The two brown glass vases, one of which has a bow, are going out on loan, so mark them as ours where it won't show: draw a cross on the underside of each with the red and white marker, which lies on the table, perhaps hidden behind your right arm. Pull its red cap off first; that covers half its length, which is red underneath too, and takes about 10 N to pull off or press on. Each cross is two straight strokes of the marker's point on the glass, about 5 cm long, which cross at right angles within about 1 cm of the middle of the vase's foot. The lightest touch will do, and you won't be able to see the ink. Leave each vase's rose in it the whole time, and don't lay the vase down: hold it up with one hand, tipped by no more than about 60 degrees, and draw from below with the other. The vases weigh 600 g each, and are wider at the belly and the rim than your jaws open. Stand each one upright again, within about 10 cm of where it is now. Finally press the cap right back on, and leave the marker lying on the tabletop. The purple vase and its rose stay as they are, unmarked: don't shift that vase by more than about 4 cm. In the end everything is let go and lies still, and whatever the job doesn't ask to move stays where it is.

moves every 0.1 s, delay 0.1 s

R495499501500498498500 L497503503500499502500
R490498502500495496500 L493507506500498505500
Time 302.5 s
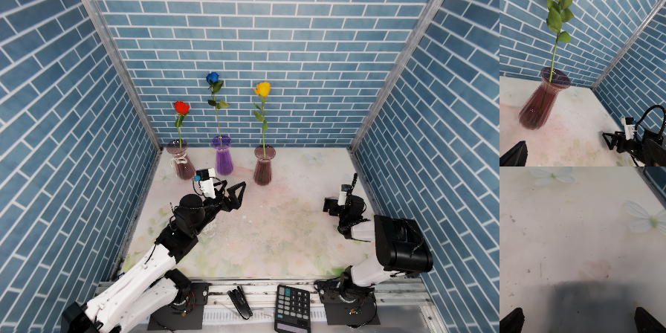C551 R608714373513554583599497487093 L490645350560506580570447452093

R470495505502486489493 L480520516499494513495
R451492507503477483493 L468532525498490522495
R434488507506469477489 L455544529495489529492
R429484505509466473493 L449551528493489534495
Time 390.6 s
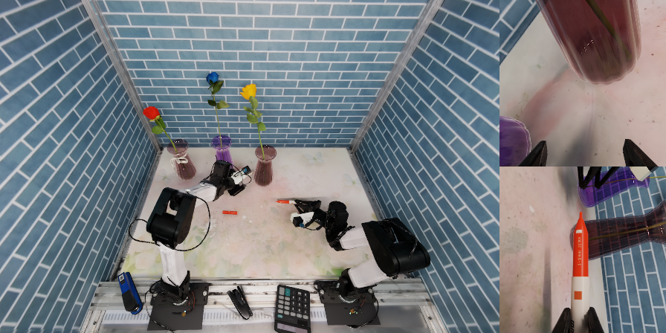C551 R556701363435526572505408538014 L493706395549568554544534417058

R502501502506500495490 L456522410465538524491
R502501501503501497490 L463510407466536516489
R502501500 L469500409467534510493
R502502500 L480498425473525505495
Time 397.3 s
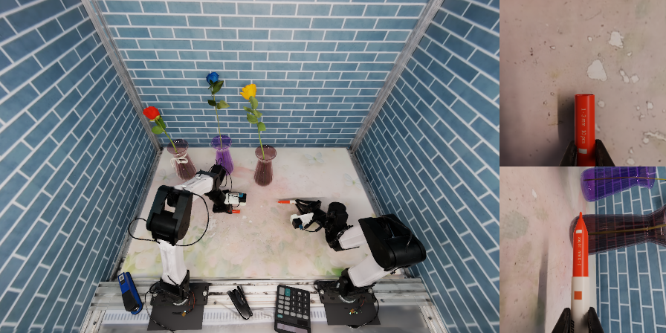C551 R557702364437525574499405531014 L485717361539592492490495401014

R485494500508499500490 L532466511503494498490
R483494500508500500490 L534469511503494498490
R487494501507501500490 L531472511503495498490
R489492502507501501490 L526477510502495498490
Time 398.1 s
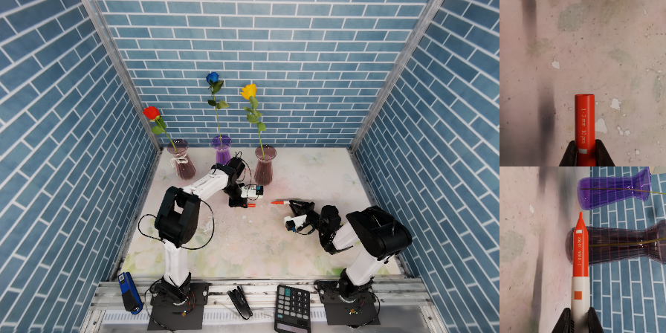C551 R550702364437520575498403524014 L501707363539592494496495400014

R493494502 L513485510503498498490
R493494503 L513485510503498498490
R495495503 L510487510503498498490
R494494503 L510487509503499497490
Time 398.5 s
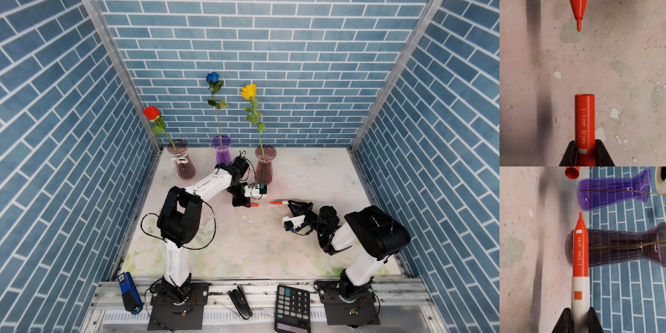C551 R548702363437520575499403524014 L504706363539592495497495400014

R493494504 L510486509503499497490
R493494504 L510486509503499497490
R495494504 L508486509504499497490
R496493505 L506487509504499497490
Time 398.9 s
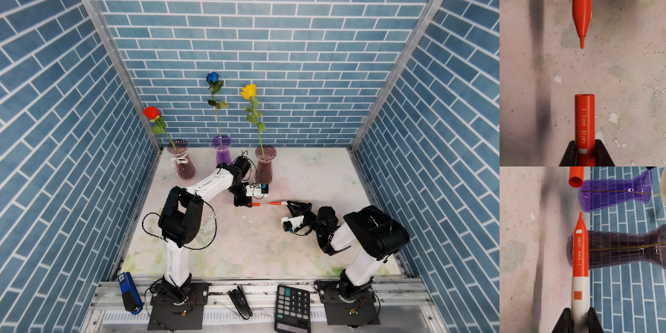C551 R547703363437520575498403525014 L505705363539592494498495400014

R496492505503500501490 L505488509504500497490
R496492505503499501490 L505488509504500497490
R496492504503499501490 L505488509504500497490
R496493504 L505489509504500497490
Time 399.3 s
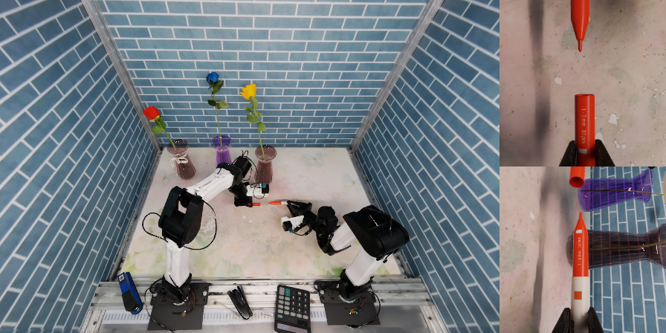C551 R547703364437520575499403524014 L506705363539592495499495400014

R497495502 L504491507503500498490
R498497501 L502494504
L501497502
hold
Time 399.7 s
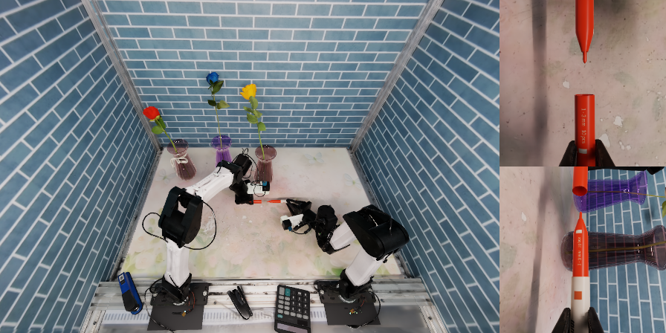C551 R546701365437518575499403523014 L507703365541591497499498400014

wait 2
R499500500
R497500500
R494501500
R492502501500499501490
R494503501
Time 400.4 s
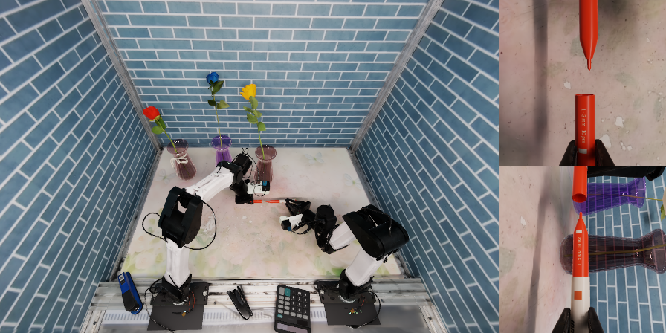C551 R545701364436518575499402522014 L507703365541591498499498400014

R495503502
R495501502500500502490
R495500503
R497500503
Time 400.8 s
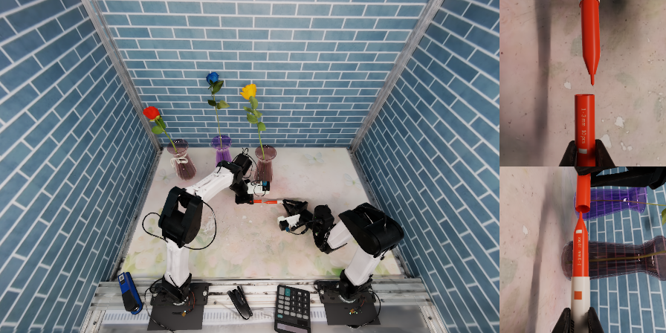C551 R542702364434517573499403522014 L507703365541591498499498400014

R498500502
hold
hold
R501501501
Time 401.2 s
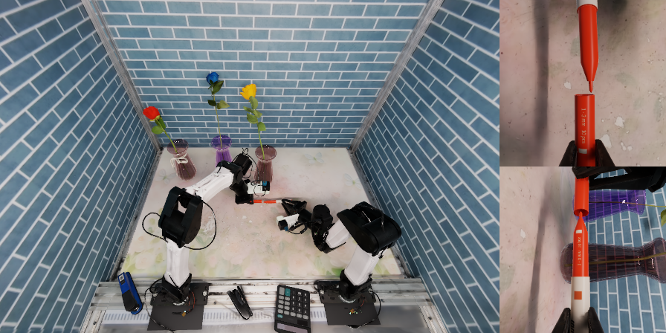C551 R541702365434517573500402522014 L507703365541591498499498400014

hold
hold
hold
hold
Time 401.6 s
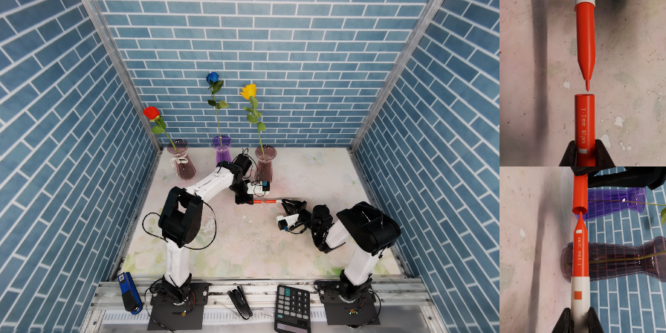C551 R541702365434517574500403522014 L507703365541591497499498400014

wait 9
R499500500
R498500500
R494500500
R491500501
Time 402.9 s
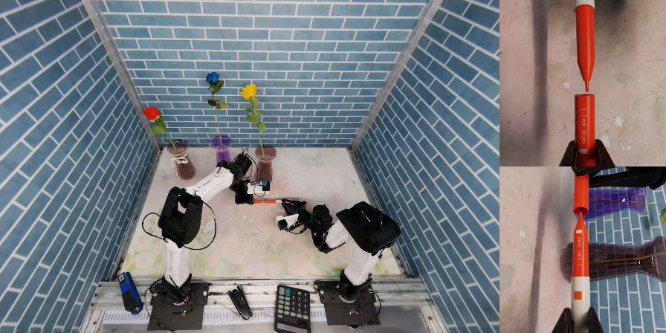C551 R541702365434517574500403522014 L507703365541591498499498400014

R486500502
R483501503
R478501501
R477501501
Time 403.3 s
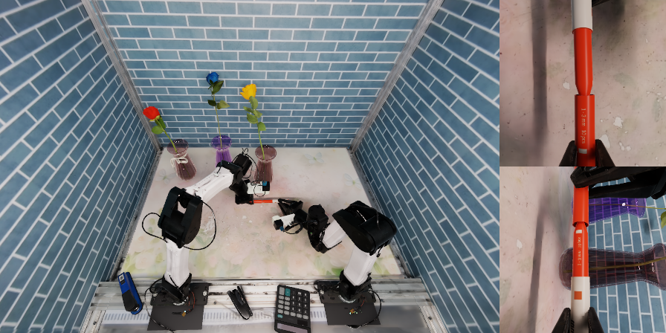C551 R536701365435516574500402521014 L507703365541591497499498400014

R475501502
R474501502
R480502502
R485502501
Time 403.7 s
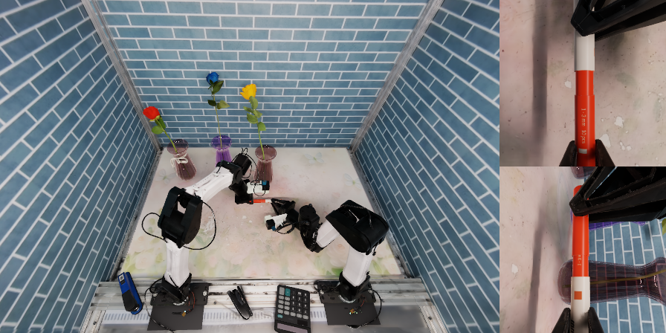C551 R528701365435516574501402521014 L507703365541591498501498400014

R486499496500496500490 L511495499501504496490
R483496492500492501490 L521491499502505491490
R478494487501488502490 L530485499503507487490
R472491482501484503490 L540480499504509483490
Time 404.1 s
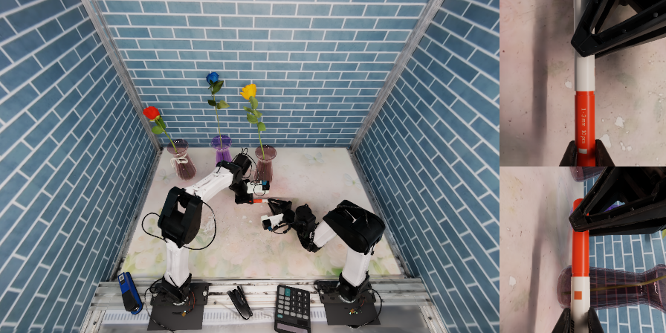C551 R526701365435516575501402521014 L507703365541591498500498400014

R468489479502481504490 L546476498505511480490
R463487475502478504490 L553472497506512477490
R461486473502477505490 L556470497506513475490
R459485471503476505490 L560468496506514474490
R457484469503474505490 L562466496507515472490
R455483467503473505490 L565464495507515471490
R457483467503473505490 L564464495507515471490
R457484467503473505490 L564464495507515471490
R457484467503473505490 L564464495507515471490
R457484467503473505490 L564464495507515471490
R457484467503473505490 L564464495507515471490
R457483467503473505490 L564464495507515471490
R457483467503473505490 L564464495507515471490
R457484467503473505490 L564464495507515471490
R457483467503473505490 L564464495507515471490
R457483467503473505490 L564464495507515471490
R457484467503473505490 L564464495507515471490
R456484467503473505490 L563464495506515472490
R456483467503473505490 L564464495506515472490
R500500500500500500490 L500500500500500500490
hold
R498500498 L503499499
R497499498 L503499499
R497499498 L503499499
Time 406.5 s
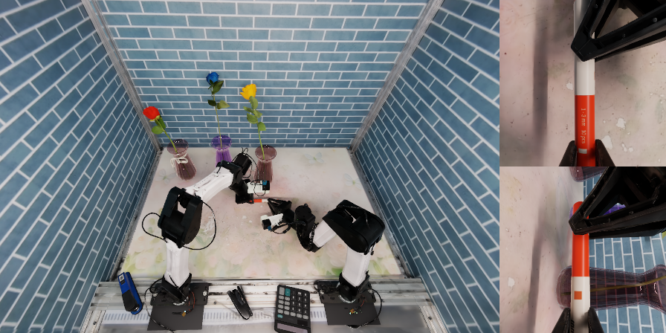C551 R525701365435515575501402521014 L507702365542591499500499400014

R497499498 L503499499
R497499498 L503499499
R497500498 L503499499
R497500498 L503499499
R497499498 L503499499
R497500498 L503499499
R497500498 L503499499
R498499498 L503499499
R498499498 L503499499
R498500498 L503499499
R498500498 L503499499
R498500498 L503499499
R498499499 L503499499
R498500499 L503499499
R498500499 L503499499
R498499499 L502499499
R498499499 L502499499
R498499499500499500528 L502499499
R498500499500499500528 L502499499
R499500499500499500522
R508501506500504500500 L491502506501497502490
R512501509500506499500 L486503509501496503490
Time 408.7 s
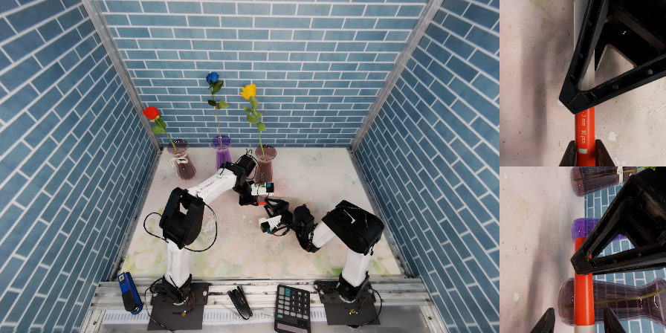C551 R522701363430515570500402521040 L512702362545589496495498400014

R510501509500506499500 L486503509501496504490
R510501508500506499500 L489503506501497504490
R508501506500505499500 L493503503501498504490
R506500502500504499500 L496502501
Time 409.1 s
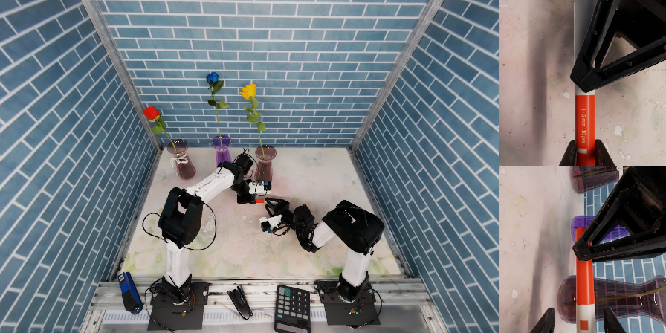C551 R523701364431515571500402521040 L510702365545590498498499400014

R503500498 L497502500
R502497487 L498501499
R502495476 L499501498
R507488465 L500501498
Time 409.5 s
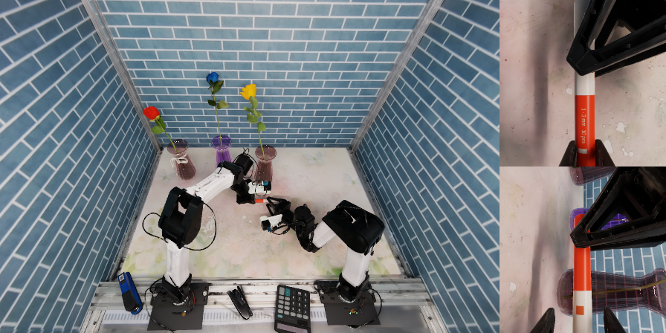C551 R525701364434516574500402521040 L509702365543590499498500400014

R510481460 L500502498
R510485471 L500501498
R514489475 L501512499
R518495476496500498500 L502522500499500500490
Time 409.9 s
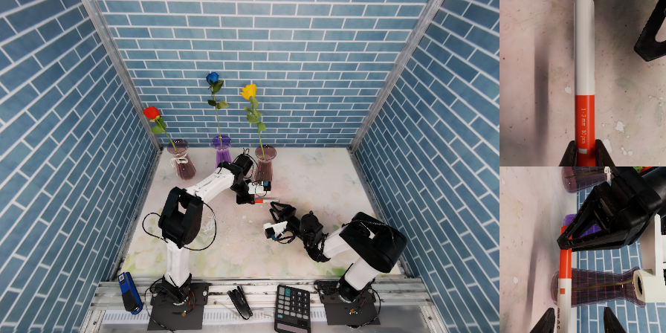C551 R527694354434512574502402517040 L508703365542591499498499400014

R516499477496499498500 L502531501
R510501484496499499500 L504533503500500501490
R504510490495499497500 L505533505
R503514491494499497500 L505530506
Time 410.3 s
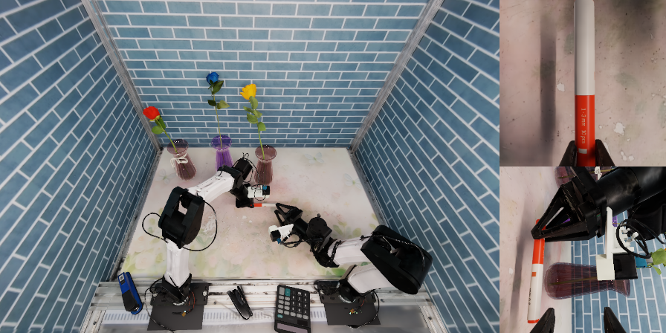C551 R531689350434510575503401516040 L508708363541591498499498400014

R503510492496499498500 L504530505
R502508493497499499500 L504529504
R501507493497499499500 L504527503
R501507494497499499500 L503525502
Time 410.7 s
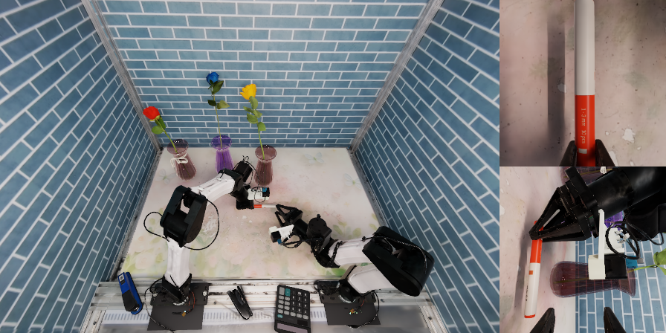C551 R532691349434512574502402518040 L508713364541591499499499400014

R501507494497499499500 L503524502
R500506494 L503524502
R499503496 L503525502
R499501497 L503523501
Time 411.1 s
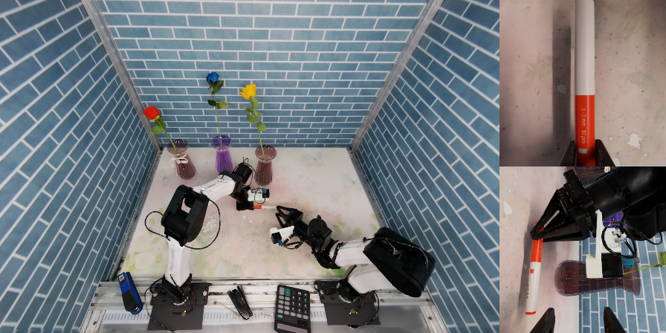C551 R532692348434515574501402520040 L508716365542591500499500400014

L503521500
L503519501
L502518500
L502518500
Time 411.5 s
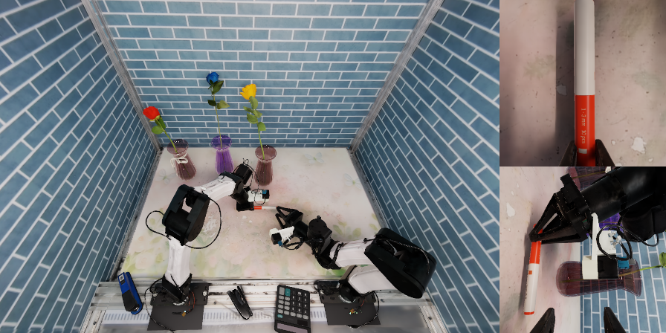C551 R532692348434515574501402521040 L508717365542591500499500400014

L502518499
L502517500
L502517500
L501514499
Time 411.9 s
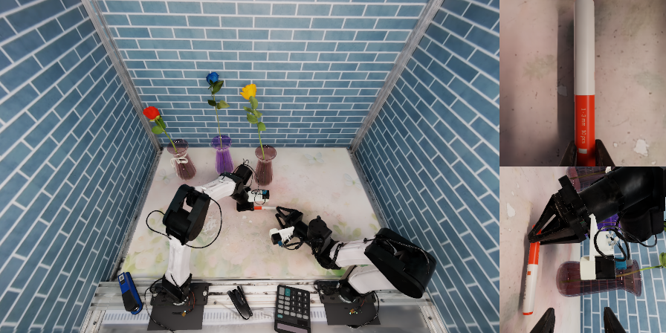C551 R532692348434515574501402521040 L508719365541591499499500400014

L501507499
hold
hold
hold
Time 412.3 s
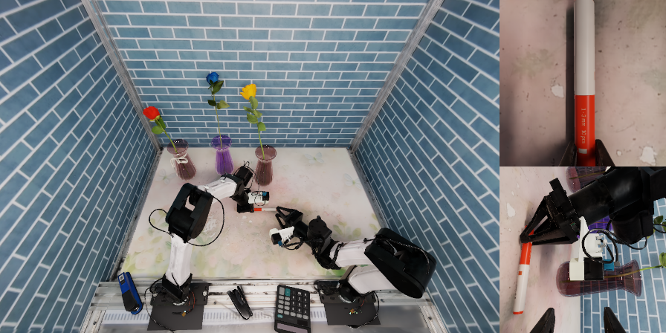C551 R532692348434515574501402521040 L508722365541591498499498400014

L501500499500500500522
L501500499500500500522
L500500499500500500519
L500500499
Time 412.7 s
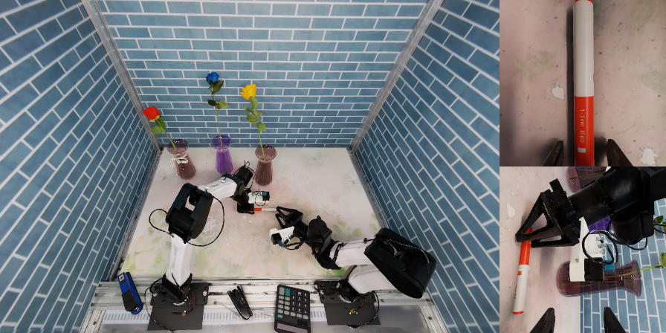C551 R532692348434515574501402521040 L508722365541591498499498400034

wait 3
L498496500
L496492500
L490479500
L484465500
L481453500
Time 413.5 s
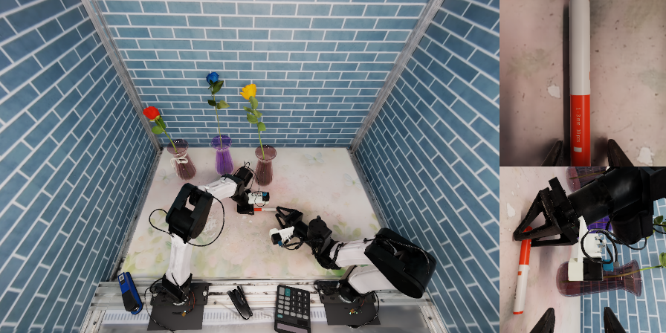C551 R532692348434515574501402521040 L507722364540592496499496400035

L480442505503500498500
L485450505503501498500
L490464501502502498500
L494479497
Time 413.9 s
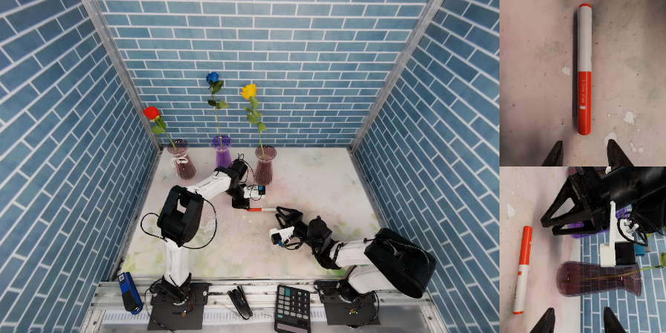C551 R532692348434515574501402521040 L503710365540592499501498400035

L496485497
L497485500
L498485502
L499484503502501497500
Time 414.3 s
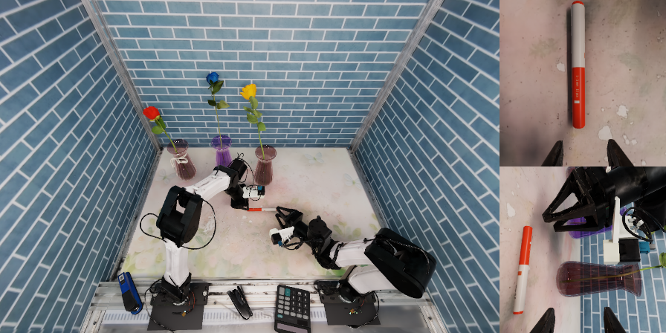C551 R532692348434515574501402521040 L502710364539592496499496400035

L499484503502500497500
L500485503502500497500
L501487502502500498500
L502492501
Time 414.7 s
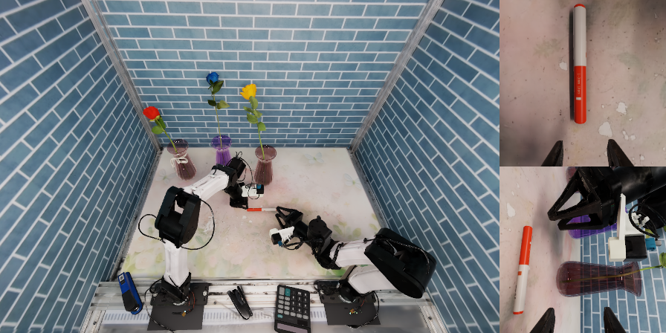C551 R532692348434515574501402521040 L501707364540592497499497400035

L501498500
L500502499
L500502499
L500502500
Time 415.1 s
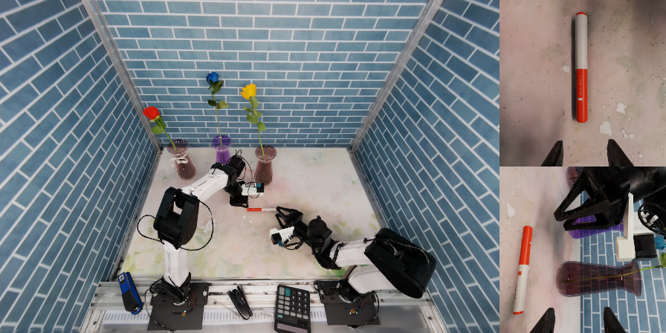C551 R532692348434515574501402521040 L501705365541591498499498400035

L500502500
L500502500
L500502500
L500502500
